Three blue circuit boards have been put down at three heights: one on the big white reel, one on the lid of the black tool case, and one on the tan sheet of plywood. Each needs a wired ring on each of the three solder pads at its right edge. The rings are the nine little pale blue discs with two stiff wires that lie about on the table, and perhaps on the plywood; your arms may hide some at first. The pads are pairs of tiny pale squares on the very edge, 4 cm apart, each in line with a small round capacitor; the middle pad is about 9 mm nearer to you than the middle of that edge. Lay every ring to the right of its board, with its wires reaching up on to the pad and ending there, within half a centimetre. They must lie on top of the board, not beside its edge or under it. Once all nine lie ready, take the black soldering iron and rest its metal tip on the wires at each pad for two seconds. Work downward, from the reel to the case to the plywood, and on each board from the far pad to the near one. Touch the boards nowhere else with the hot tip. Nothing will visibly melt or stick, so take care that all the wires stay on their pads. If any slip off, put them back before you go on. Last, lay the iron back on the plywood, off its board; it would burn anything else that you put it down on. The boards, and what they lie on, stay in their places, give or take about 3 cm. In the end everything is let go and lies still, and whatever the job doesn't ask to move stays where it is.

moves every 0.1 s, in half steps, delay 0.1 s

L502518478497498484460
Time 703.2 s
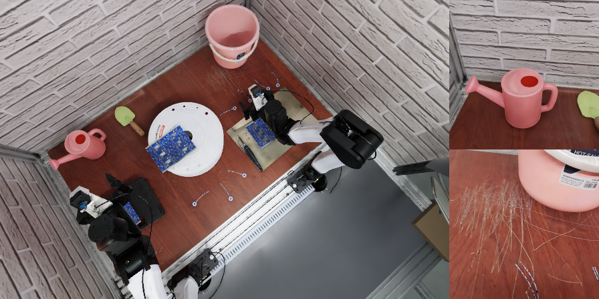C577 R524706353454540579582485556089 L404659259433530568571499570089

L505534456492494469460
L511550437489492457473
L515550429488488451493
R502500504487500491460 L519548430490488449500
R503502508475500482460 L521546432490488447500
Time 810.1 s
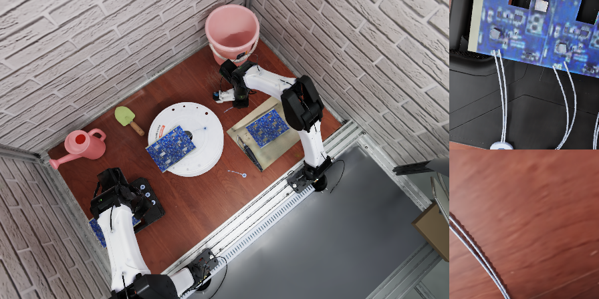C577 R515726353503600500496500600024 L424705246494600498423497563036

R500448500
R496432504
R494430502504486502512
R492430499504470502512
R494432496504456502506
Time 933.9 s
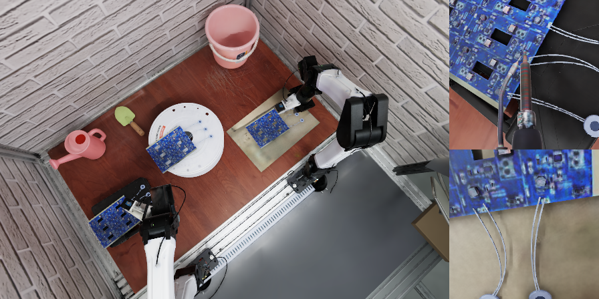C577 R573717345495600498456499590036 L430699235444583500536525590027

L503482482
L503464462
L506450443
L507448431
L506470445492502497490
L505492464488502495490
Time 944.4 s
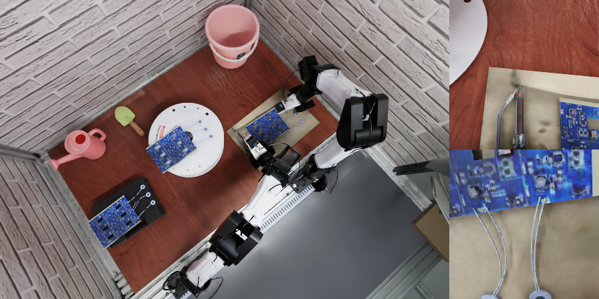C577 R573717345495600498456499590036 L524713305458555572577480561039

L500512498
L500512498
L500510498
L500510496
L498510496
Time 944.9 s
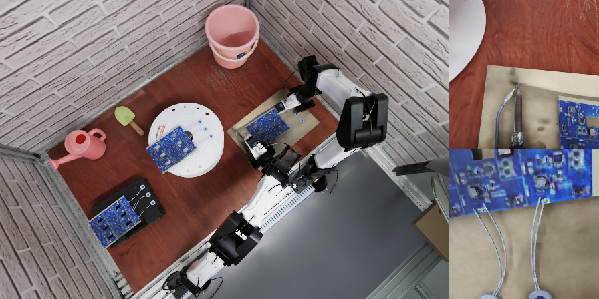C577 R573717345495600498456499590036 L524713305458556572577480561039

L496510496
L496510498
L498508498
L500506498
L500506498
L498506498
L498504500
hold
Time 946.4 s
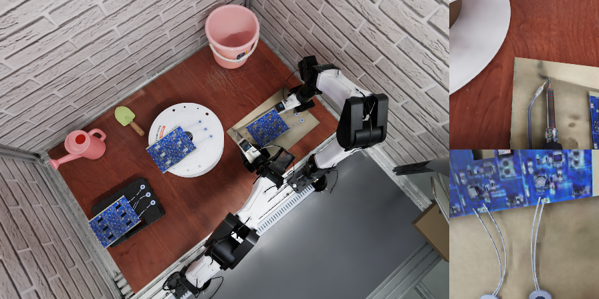C577 R573717345495600498456499590036 L518714301459561567573478564039

L436428469499478464500
L437444462496478466500
L435452459494478466500
L433454459494476468500
L433452457494476468500
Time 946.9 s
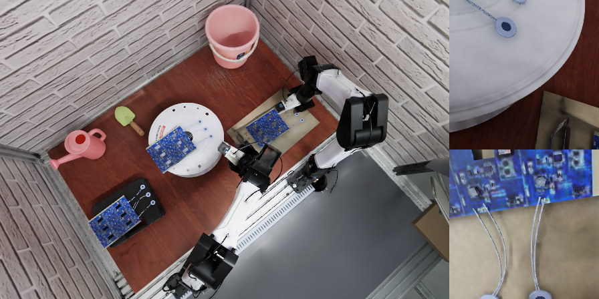C577 R573717345495600498456499590036 L505701296463569562557464574039

L431460455494474466500
L426472451492472467500
L424486449490470467500
L426494449490470467500
L428498449490470467500
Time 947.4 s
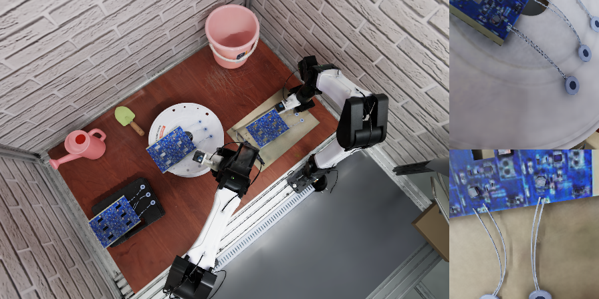C577 R573717345495600498456499590036 L490695289467578553535458584039

L430498449490470467500
L430496451490470469500
L432496451490468469500
L432496449490468471500
L434498447490468471500
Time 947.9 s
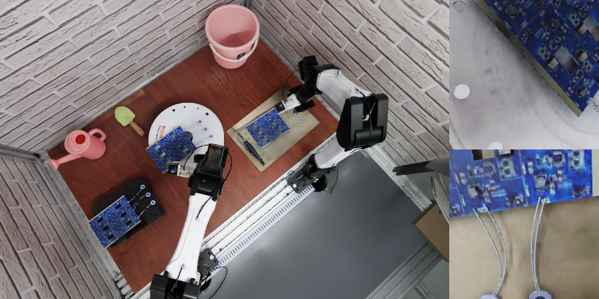C577 R573717345495600498456499590036 L474696282472587541508460591039

L434498447488468471500
L434496447488468473500
L434498447486466473500
L436496447486466475500
L438494446486466475500
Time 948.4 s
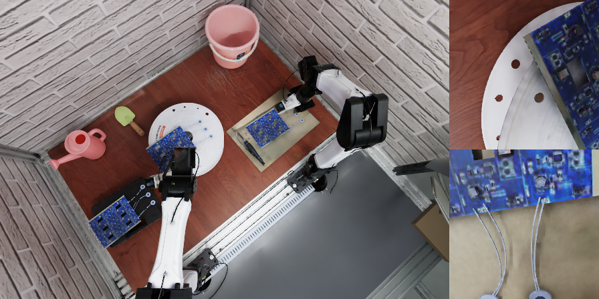C577 R573717345495600498456499590036 L457697273477593528481468593039

L438490450488466477500
L439486454488466479500
L437484458488466479500
L437490458487466481500
L437500454483464481500
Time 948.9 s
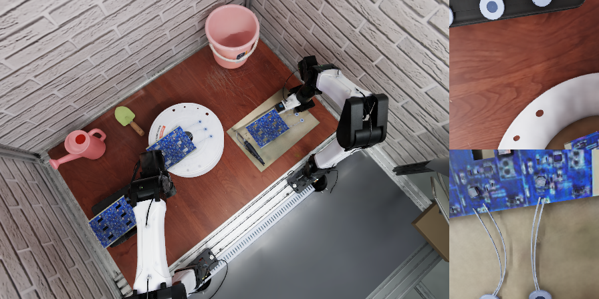C577 R573717345495600498456499590036 L442697264483597516456478587039

L441506454481466481500
L447504458483470483500
L459500465485476485500
L472500470487480489500
L478500476489482489500
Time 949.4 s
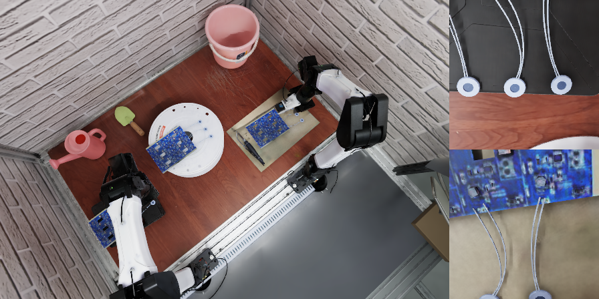C577 R573717345495600498456499590036 L429699258489599505437489577039

L482502477489484491500
L489506483491488493500
L497510488494494494500
L501512492496496494500
L501518492496496494500
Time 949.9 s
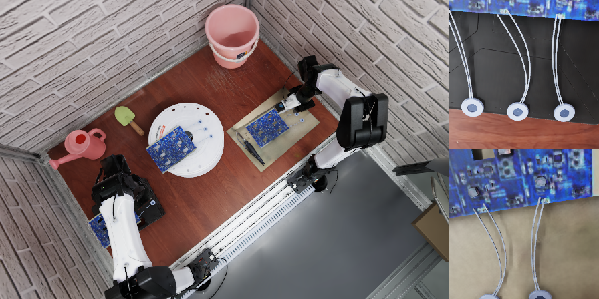C577 R573717345495600498456499590036 L425700255491600501432494573039

L499522492496496494500
L499526492496496496500
L500520494498496496500
L500514494
L500508496
L502506496
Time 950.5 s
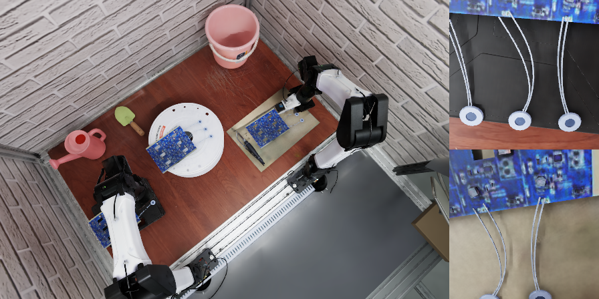C577 R573717345495600498456499590036 L425703255492600500432495573039

L502506494496496496500
L502506494496496496500
L502506494
L502502494
L504498494
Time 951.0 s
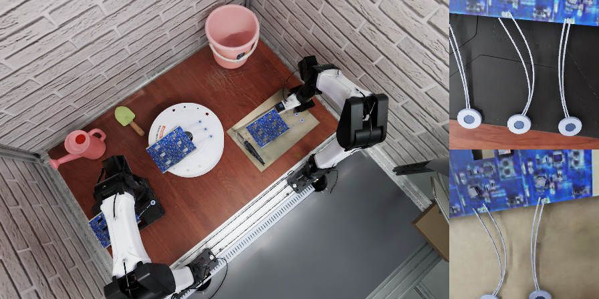C577 R573717345495600498456499590036 L425704255492600499431495572039

L504498496
L502498496
hold
hold
hold
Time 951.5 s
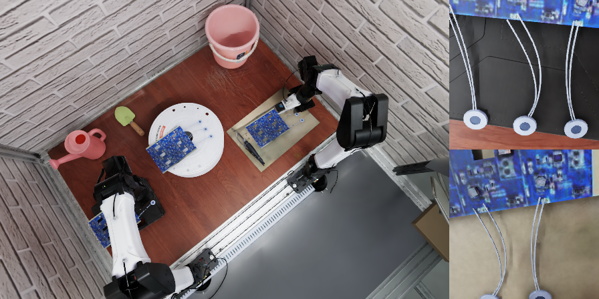C577 R573717345495600498456499590036 L425704254493600498430497572039

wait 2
L498516502502504500494
L496530500502504500494
L496542500502506500500
L496536502502506500500
L494532506502506502500
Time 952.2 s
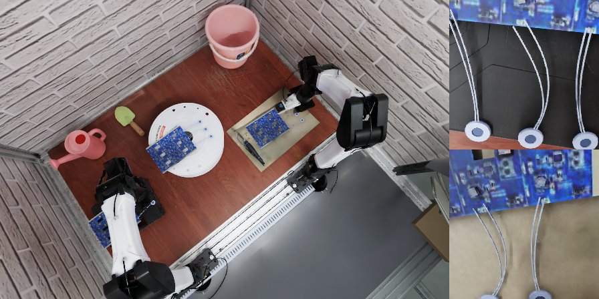C577 R573717345495600498456499590036 L425707253494600497430498572034

L495528508504506502500
L496526504
L496524504
L496524504
L496524504
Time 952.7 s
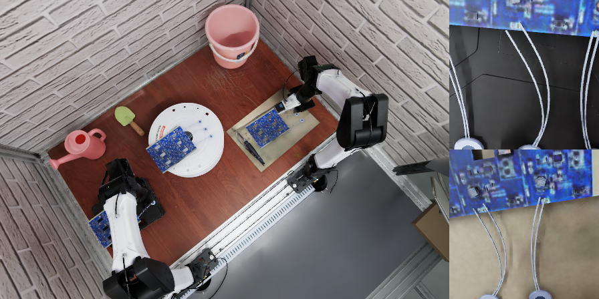C577 R573717345495600498456499590036 L425710253494600498431497572034

L498522504
L498524504
L498526504
L500522502
L498516502
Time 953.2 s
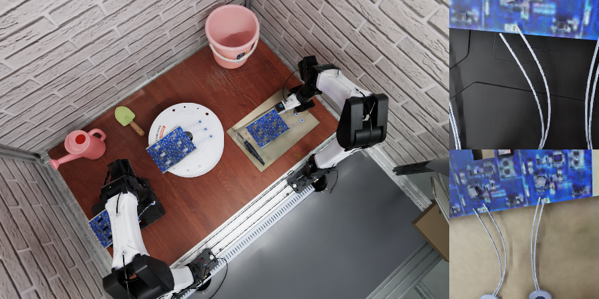C577 R573717345495600498456499590036 L425713253494600498431497572033

L498510504
L498510502
L500510502
L500510502
L500508502
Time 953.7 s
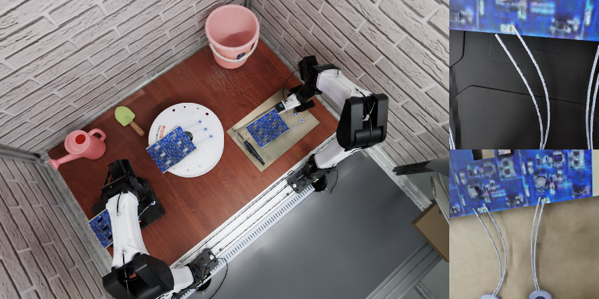C577 R573717345495600498456499590036 L425714253494600498431497573033

L500508502
L500508502
L500508502
L500508502
L500508502
L500508502
L500508502
L502506502500500500495
L502502500500500500495
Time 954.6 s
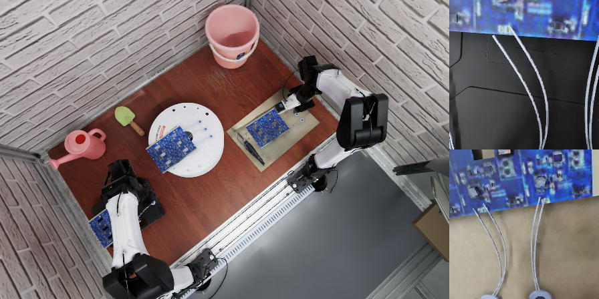C577 R573717345495600498456499590036 L424714253494600499432497573032

L502502500500500500489
L504502498498500500492
L504502498498500500495
L504502498
L504502498
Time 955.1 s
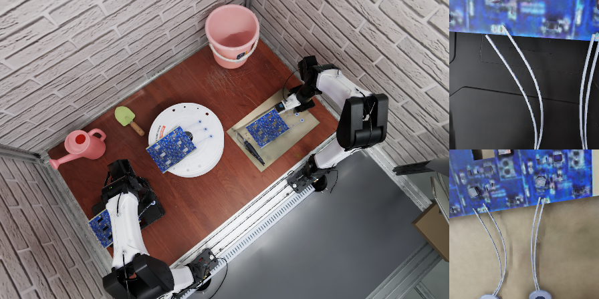C577 R573717345495600498456499590036 L424714254493600499432496573021

L504502498
L504502498498500500491
L504502496498500498491
L502502496498498498495
L502502496
L502502496
L504502498
L502484498498500498506
L502468498
L506466502
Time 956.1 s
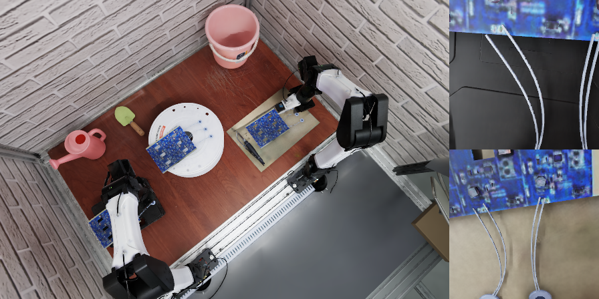C577 R573717345495600498456499590036 L424714254493600500432496573016

L509466507
L507466518
L510468523
L508470522506498504500
L503472518506498504500
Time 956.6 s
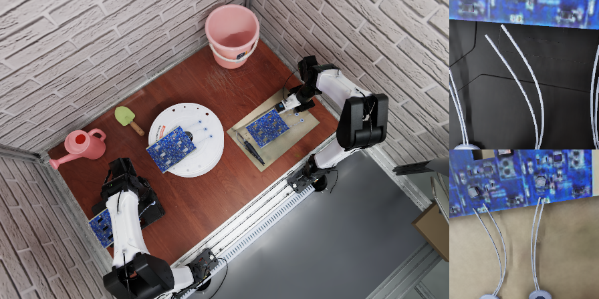C577 R573717345495600498456499590035 L426712253495600496432499574016

L497474514506498504500
L495474514506498504500
L495474514506498504500
L495474514506498504500
L497478512506500504500
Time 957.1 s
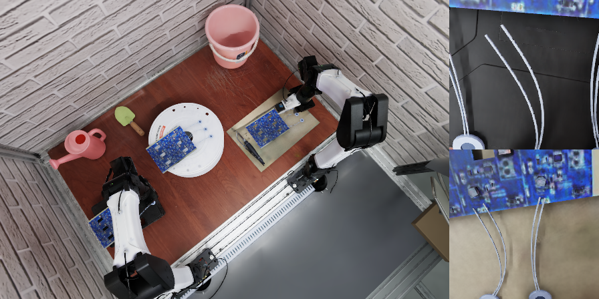C577 R573717345495600498456499590035 L427711254494600496432499573016

L498484506
L500490502
L500490502
L498490502
L498490502
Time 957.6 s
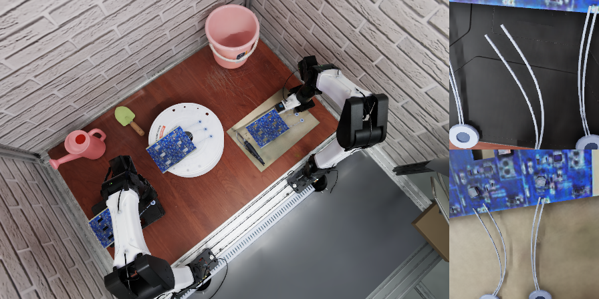C577 R573717345495600498456499590035 L427710255494600497432498573016

L498492502
L498494502
hold
hold
hold
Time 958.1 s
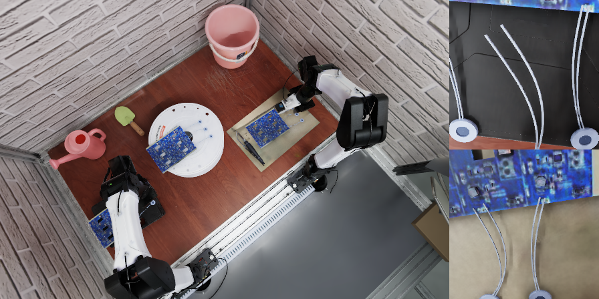C577 R573717345495600498456499590035 L426709255493600499432496573016

hold
L489498493
L481496487498502498500
L483496487
L485498489
L489504489
L491512491
L491518491
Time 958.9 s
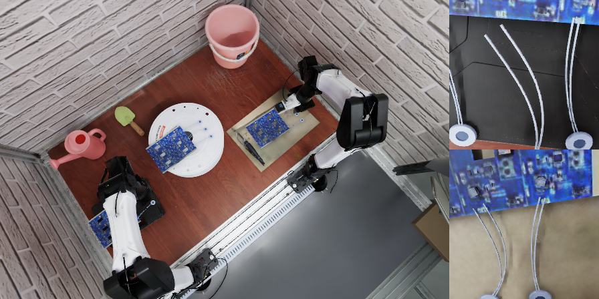C577 R573717345495600498456499590035 L425708255493600499432497573016

L493524492
L493530492
L495536492
L495536490
L495532492
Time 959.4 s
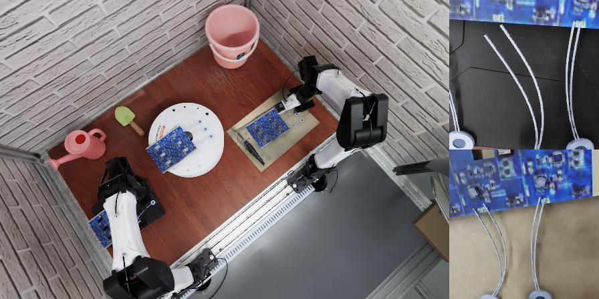C577 R573717345495600498456499590035 L425710255493600499432496574016

L493526492
L493524492
L495524490
L495524490
L495524490
